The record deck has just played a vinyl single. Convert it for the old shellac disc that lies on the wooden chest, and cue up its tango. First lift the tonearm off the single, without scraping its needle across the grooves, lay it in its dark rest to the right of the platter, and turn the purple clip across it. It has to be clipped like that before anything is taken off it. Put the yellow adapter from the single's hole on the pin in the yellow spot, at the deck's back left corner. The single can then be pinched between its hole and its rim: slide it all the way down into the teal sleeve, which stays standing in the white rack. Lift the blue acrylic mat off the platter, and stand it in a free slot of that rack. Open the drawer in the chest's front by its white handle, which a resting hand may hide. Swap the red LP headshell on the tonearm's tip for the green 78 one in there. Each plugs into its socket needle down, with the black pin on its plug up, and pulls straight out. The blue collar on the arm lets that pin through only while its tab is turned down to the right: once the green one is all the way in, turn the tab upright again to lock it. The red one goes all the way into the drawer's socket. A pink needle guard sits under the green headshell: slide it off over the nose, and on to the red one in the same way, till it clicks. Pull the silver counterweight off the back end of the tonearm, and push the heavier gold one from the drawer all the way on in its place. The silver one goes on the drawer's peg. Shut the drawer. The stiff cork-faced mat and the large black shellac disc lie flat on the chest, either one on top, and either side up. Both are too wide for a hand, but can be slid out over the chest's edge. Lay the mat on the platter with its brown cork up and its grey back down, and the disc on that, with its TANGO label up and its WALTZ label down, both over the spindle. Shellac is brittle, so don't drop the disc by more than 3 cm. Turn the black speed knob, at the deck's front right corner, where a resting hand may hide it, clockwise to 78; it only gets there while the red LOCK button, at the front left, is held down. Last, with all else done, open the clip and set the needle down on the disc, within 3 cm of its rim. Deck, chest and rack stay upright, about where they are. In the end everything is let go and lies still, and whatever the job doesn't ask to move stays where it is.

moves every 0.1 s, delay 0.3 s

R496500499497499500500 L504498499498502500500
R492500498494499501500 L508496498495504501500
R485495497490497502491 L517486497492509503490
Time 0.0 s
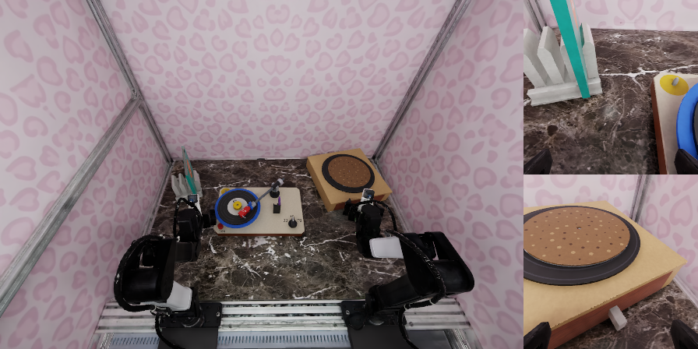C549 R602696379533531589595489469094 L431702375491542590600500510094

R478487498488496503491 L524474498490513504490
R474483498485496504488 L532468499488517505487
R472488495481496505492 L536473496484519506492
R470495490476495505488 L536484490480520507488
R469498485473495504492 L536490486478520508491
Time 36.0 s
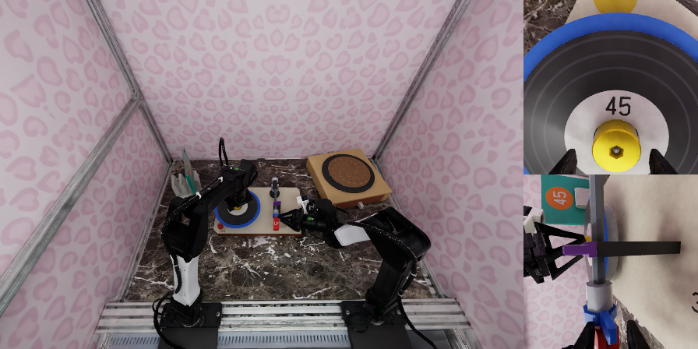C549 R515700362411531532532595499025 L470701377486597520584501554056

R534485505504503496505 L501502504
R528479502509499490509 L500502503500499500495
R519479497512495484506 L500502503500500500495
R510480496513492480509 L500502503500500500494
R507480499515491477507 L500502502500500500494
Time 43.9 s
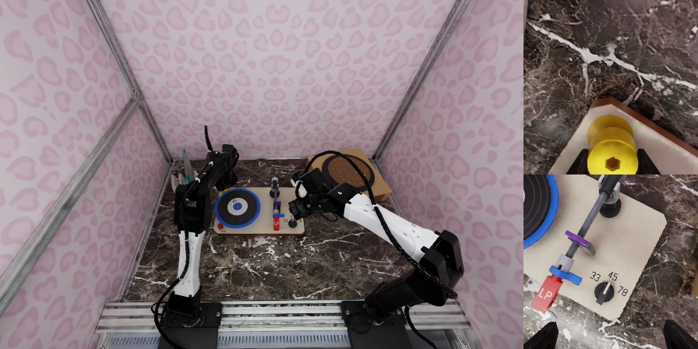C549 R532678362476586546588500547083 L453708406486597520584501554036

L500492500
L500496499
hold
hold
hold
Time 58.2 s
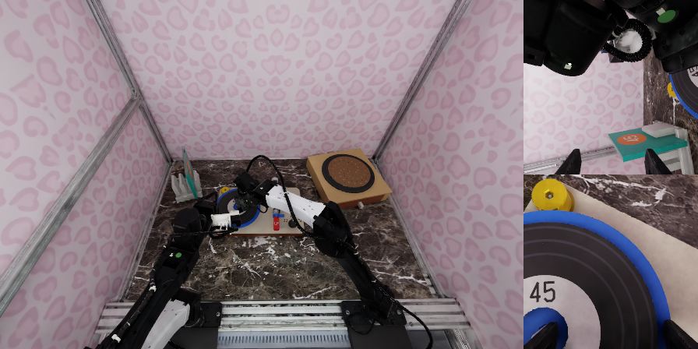C549 R481705385476586546589500546080 L457662360520525595495597476049

R501499499499500500490
R501499499499500500495
R500499498499500500495
R500499498499499500495
R500499498499500500505
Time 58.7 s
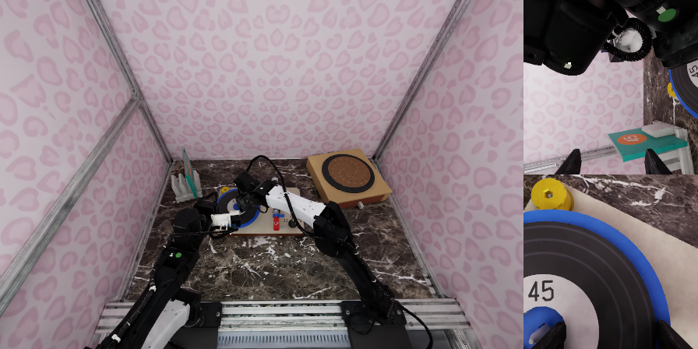C549 R481705385476586546589500546070 L457662360520525595495597476049

hold
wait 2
R501495499 L507500497500503500500
R501490499 L514500493500506500500
R501486500 L526501487499511500500
R499482501501499500500 L535502482499514500500
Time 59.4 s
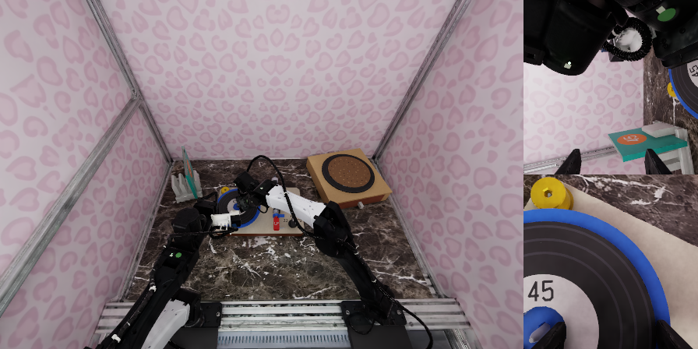C549 R481705385477586546589500545070 L457662360520525595495597476049

R497481503 L535504482499514500500
R495477505503499503500 L537505481498515500500
R493477506504499504500 L536505481498515500500
R493476506504499504500 L538503481499515500500
R498466505503497506500 L539502480499516500500
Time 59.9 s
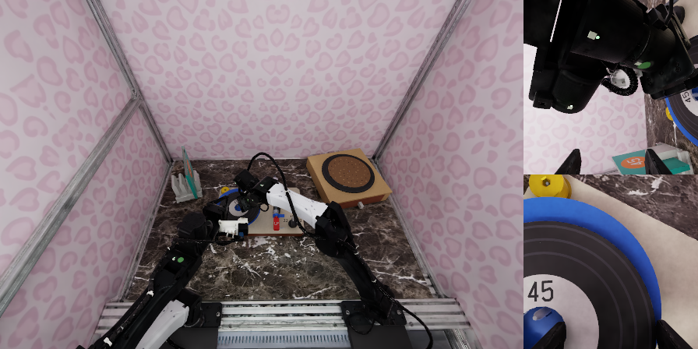C549 R483702382479588542589499546070 L468661355535524591491597478049

R504457505502495507500 L539502480499516500500
R506454503502493508500 L535502483499514500500
R514448504502491510500 L527500488500511500500
R519447503502488512500 L520497492501508499500
R524452499501486512500 L516494494501507498500
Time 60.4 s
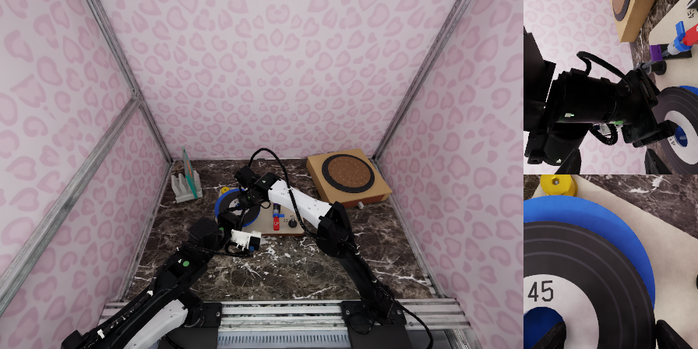C549 R485697380478590538588501548070 L484663346553526581486597478049

R515468499501488510500 L513492496502505498500
R514476498501487510500 L509491498502504498500
R518482497500485510500 L507490499503503497500
R523480495499483511500 L506489500503502497500
R513476500502486511500 L506489500503502497500
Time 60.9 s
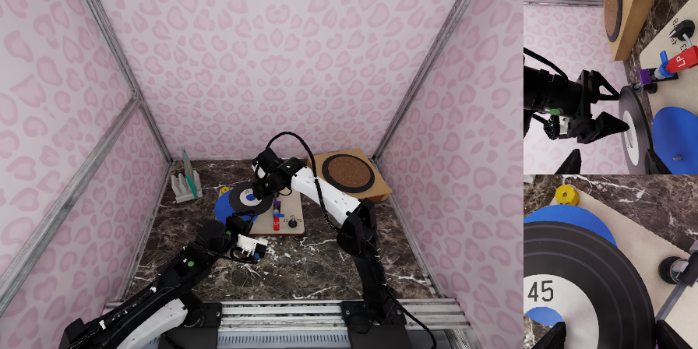C549 R497681381467588533583511554070 L490665343559529575482596477049

R515477502503487511500 L505491500502502498500
R514485499503486510500 L504491500502502498500
R514492495501486509500 L503492500
R511492497502487508500 L502492500
R508491500503489508500 L501494501
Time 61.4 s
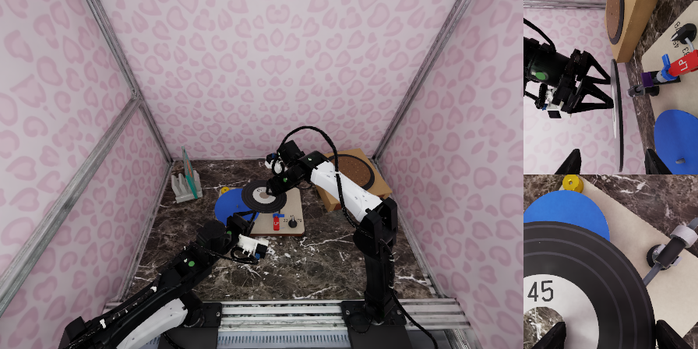C549 R509676379457587523575521562070 L491665343560528575483596478049

R503491500503490507500 L500495501
R500493499503491506500 L500495501
R500494500504493506500 L500497501
R501495501504494505500
R501494502504494505500
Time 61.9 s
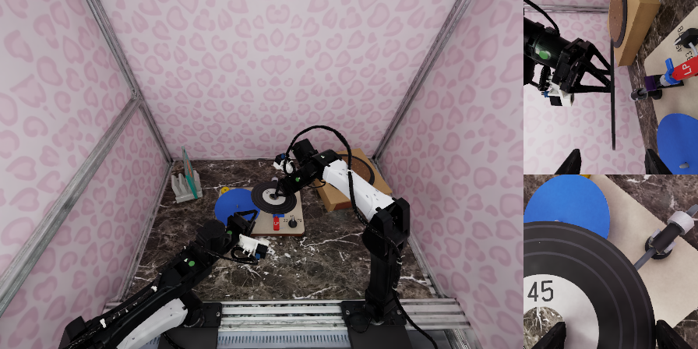C549 R517675378451586516568526568070 L491663343562526574484597479049

R501493505504494505500
R502494504504494505500
R499494502504495505500
R496494502504496504500
R493494501504496504500
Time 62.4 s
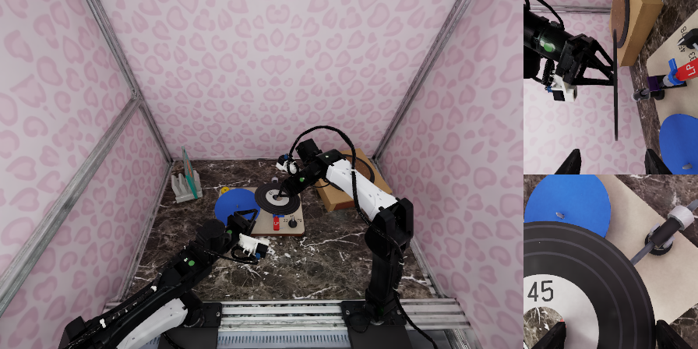C549 R520676377449585514565527571070 L492663343562525574484597480049

R493494502504496504500
R493494503504497504500
R493494503504497504500
R494495503504497504500
R495495504503498504500
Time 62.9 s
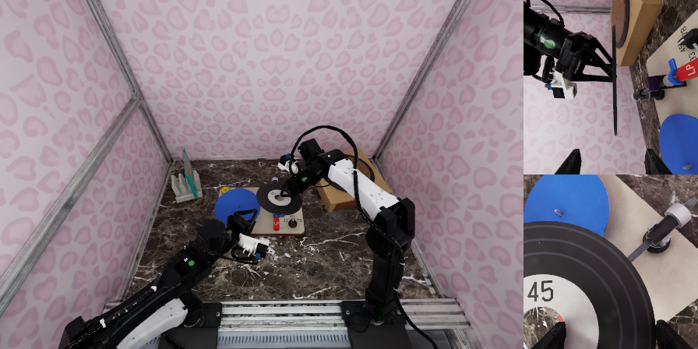C549 R521676377449585513564527571070 L492663343562525574484597480049

R496497504502499503500
R497498503
R499499502
hold
hold
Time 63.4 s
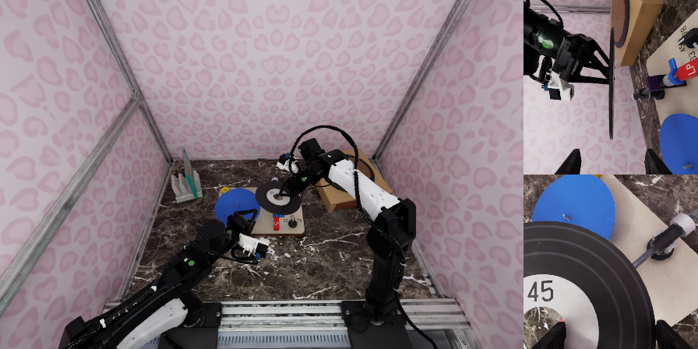C549 R519674378446583514561528574070 L492663343562525574484597480049

hold
L504501504
L508501509500499501500
L513501515500499502500
L516496518
L511490514
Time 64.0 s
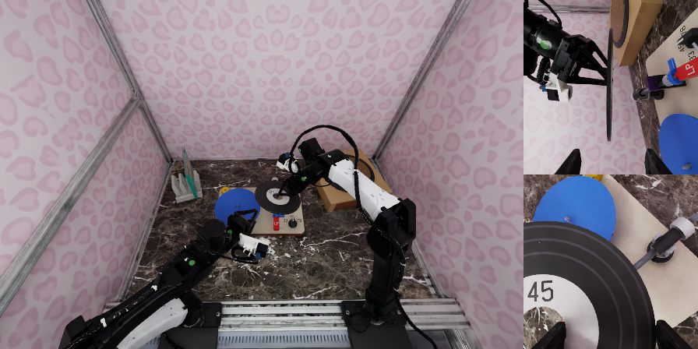C549 R519674378445582514561528574070 L492664343562527574483596479049

L509488512503499498500
L508490511503499498500
L507491509503499499500
L507494508503499499500
L506494507503499499500
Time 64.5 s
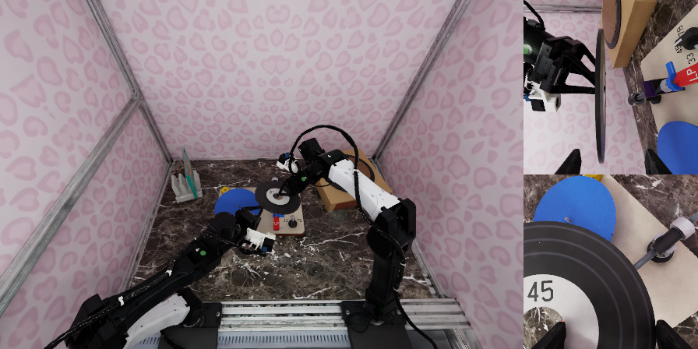C549 R519674378445582514561528574070 L497666349561530573480595477049

L506494509502499498500
L505493507502499498500
L505492507502499498500
L506492507502499498500
L506494508
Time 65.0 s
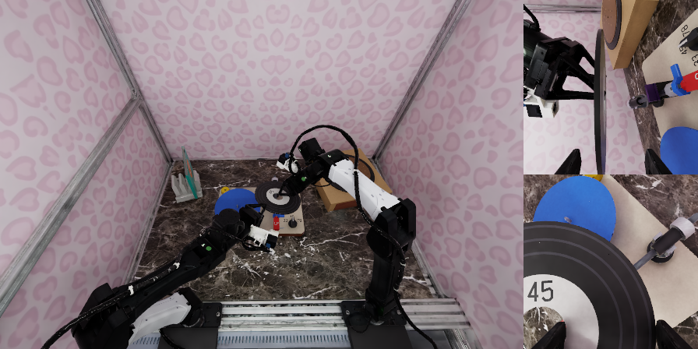C549 R519674378445582514561528574070 L499667351561531573480595477049

L504494506
L502493503
L501492502502499498500
L501492502
L501493502502499499460
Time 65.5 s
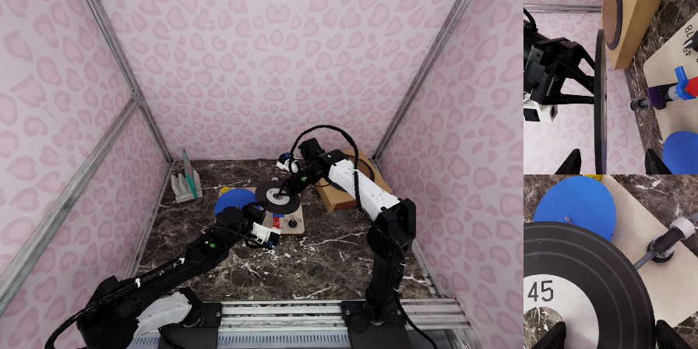C549 R519674378445582514561528574070 L501668353561531573480595477049

L501493502502499499460
L501494502502499499470
L500497501501499500490
hold
hold
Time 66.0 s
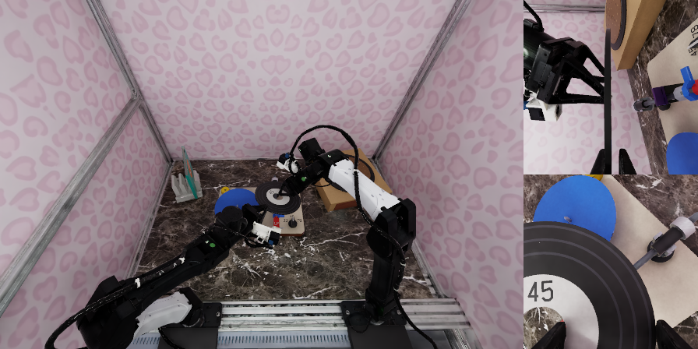C549 R519674378445582514561528574070 L501666354561529574481596478007

hold
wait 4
R500501500500500499514
R500501500500500499514
R500502500500500499509
R501503500 L502499498
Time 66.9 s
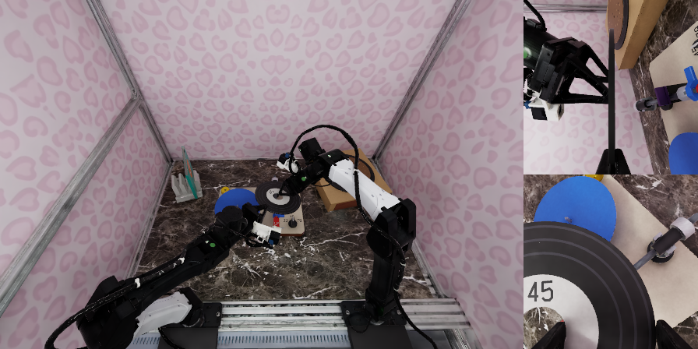C549 R519674378445582514561528574072 L501666354561528574481596479004

R502504500 L502498498
R502504500 L502498498
R501503500 L502498498
R501503500 L502498499
R501503500 L502498499
R501503500 L502498499
R500503500 L501498499
R500502500 L501498499
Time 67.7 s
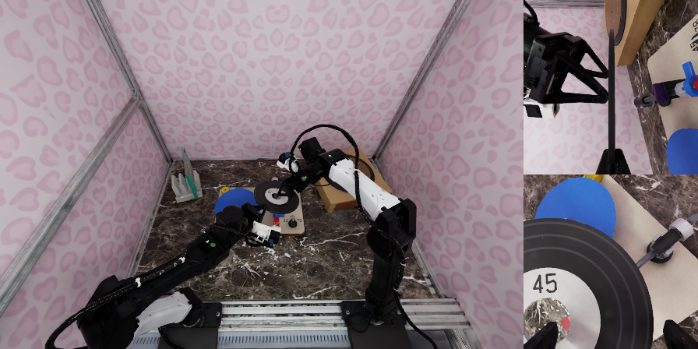C549 R519673378445582515561528574083 L500666355559529575481596478004

R500502500 L501498499
R500502500 L501498500
R500502500
R500502500
R500502500
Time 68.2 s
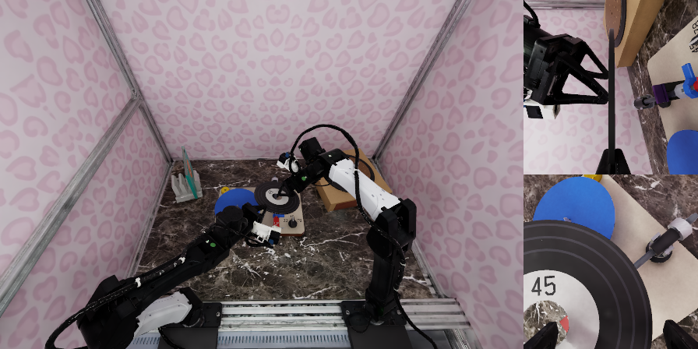C549 R519674378445582515561527574083 L501666354560529575481596478004

hold
R500502500
R500502500
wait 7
R501494500
R502487501
R511475504500501499500
R519464508502503499500
R533476506503505498495 L497499501499499499497
R542494501503507497495 L495499503498498498497
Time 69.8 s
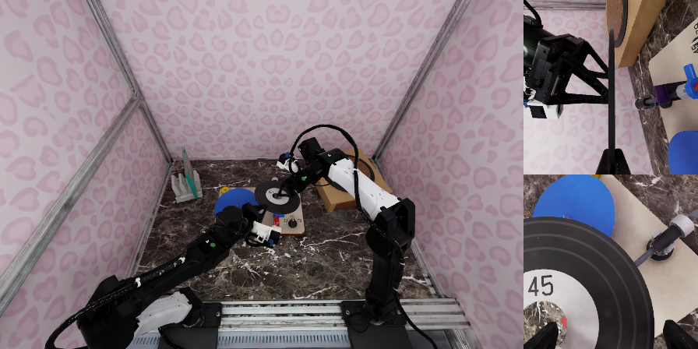C549 R519673378446583514562528574083 L501666354560529575481596479004

R546508496503508496493 L493498504497497497497
R532499497506505498500 L494499503496497497497
R529490503510505499490 L488497506494494495497
R531490506512506499492 L483497509492492494497
R538497504511507498500 L479497511490490493497
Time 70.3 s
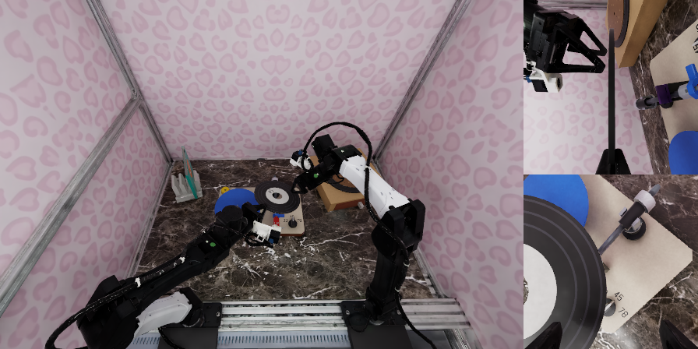C549 R533674379451586515570528566076 L500665355560528575482596478004

R531495504510505498500 L482499508491492494497
R530495507511505498495 L482500507490492494497
R531496507511506498495 L480502508488491493497
R537501504510507498495 L477501510487490492497
R530496505510505498500 L481502506489492494497
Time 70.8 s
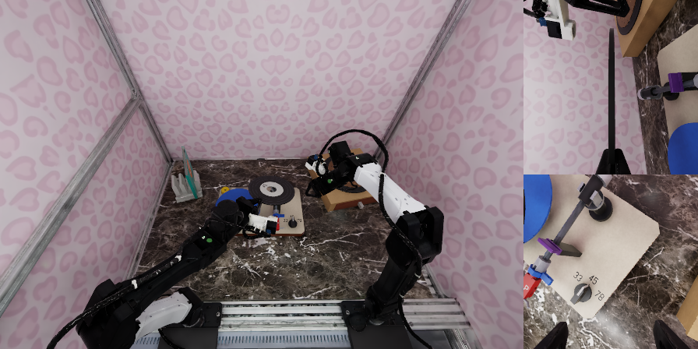C549 R547678379456587523577523559066 L496662359555527579492596473004

R531496507510505498492 L482502505489492493497
R531498507511505497493 L481503506488491493497
R536502505510506497500 L478501509488489492497
R530498506510505497500 L482502507490491493497
R530498508510505497495 L482504506489491493497
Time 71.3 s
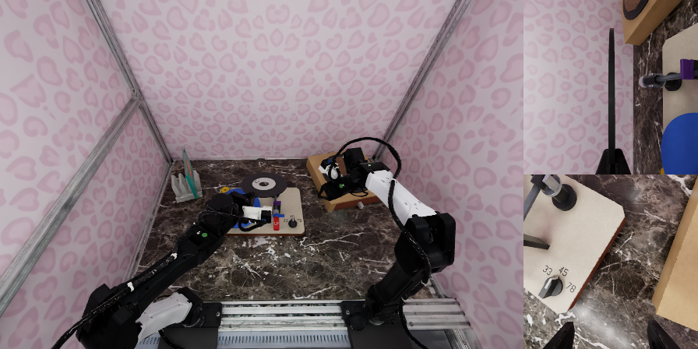C549 R560684379461587530583519552055 L490659363549530582503593464004

R532500508511505496495 L480506507488490492497
R537504505510506496495 L477504510487489491497
R530500506510505496500 L481505508489491493497
R530499508510505496494 L483507508489491493497
R532500509511505496495 L482510508488491493497
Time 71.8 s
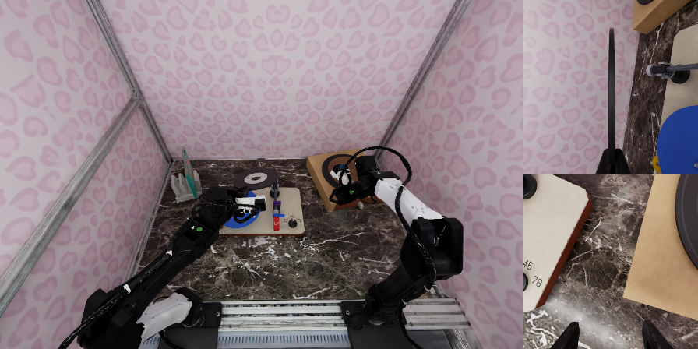C549 R573690379467588535588515545049 L483655367542531585518589459004

R537504507510506495500 L479509510487489492497
R531501507510505496500 L482509507489491493497
R530500509510505495500 L483508507489491492497
R532502509510505495500 L482509508488490492497
R537506508510506494500 L479508510488489491497
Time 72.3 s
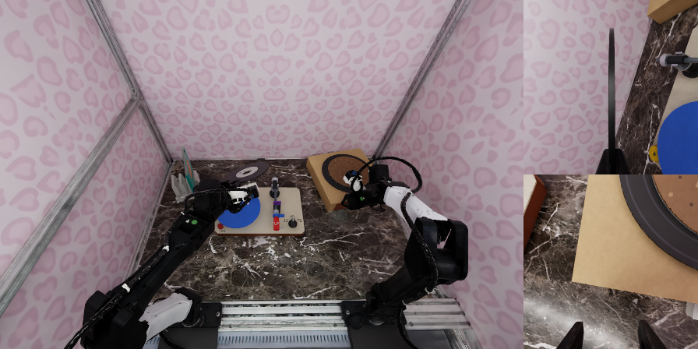C549 R587698378474588540593511535042 L476652372535533588532584456004

R531504508509505495500 L482508507489491492497
R531507509508504495500 L481508507489490492497
R532510510508504495500 L480508508489489491497
R536517508507505495500 L478507510488488490497
R527519509505504495500 L473506513488485487497
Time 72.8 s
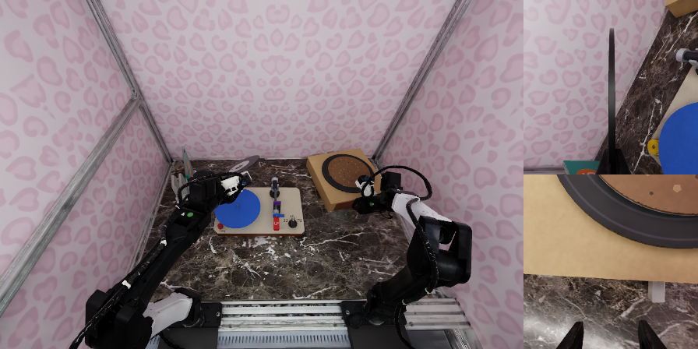C549 R600703378481586547596506527042 L470649376529535589545577455004

R516516514505502496500 L469504515487483485497
R507506515505500496500 L466504516487481484497
R503500512505499497500 L465504516487480483497
R502495509505499497500 L465504515487479483497
R501495507504499498500 L465505515487479482497
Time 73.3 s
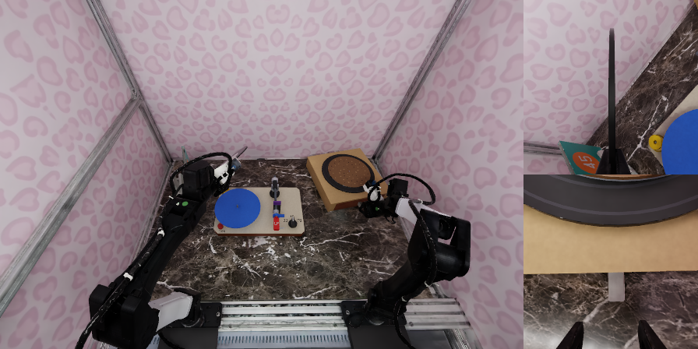C549 R610712379487586549598503520042 L461645382520538591563566459004

R500496505503499498500 L464506515488478482497
R500496504503499498500 L463506515488478482497
R500497504 L462507514488477482497
R499497503 L462507514489477482497
R500497502 L462507513489477482497
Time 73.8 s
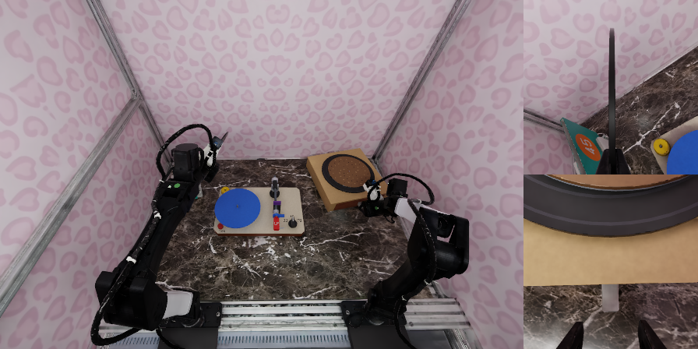C549 R611712381488585552598501520042 L450640391508541591584547472004

R500497501 L463507512490477482497
R500498500 L463508512490476482497
R500498500 L462508511490476483497
R500498500 L463509511491476483497
R500498500 L465510508491478484497
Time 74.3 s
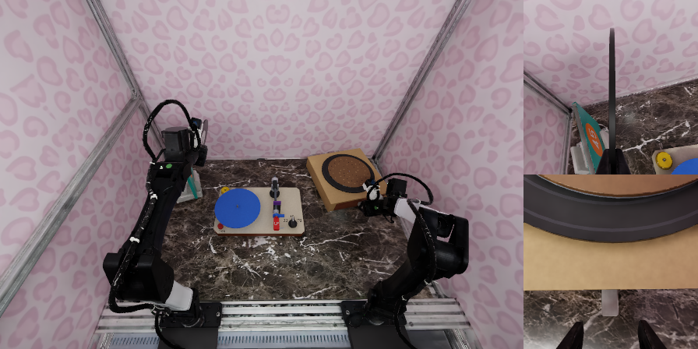C549 R610712382489584553598500521042 L438634400495545589596525493004

R500498500 L471514503491481487497
R500498500 L474518500491484490497
R500498500 L476522498491486492497
R500498500 L477523498492487493497
R500498500 L480522498492489495497
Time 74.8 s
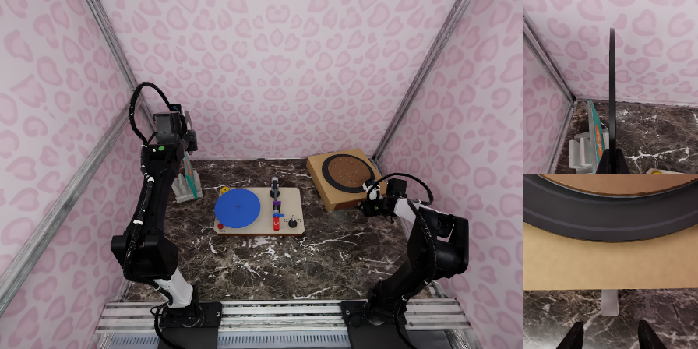C549 R610712382489584553598500521042 L427630407484548586599506515004

L484522496493491497497
L486522495494493498497
L486523493494494499497
L486526493493495500497
L487525493494495500497
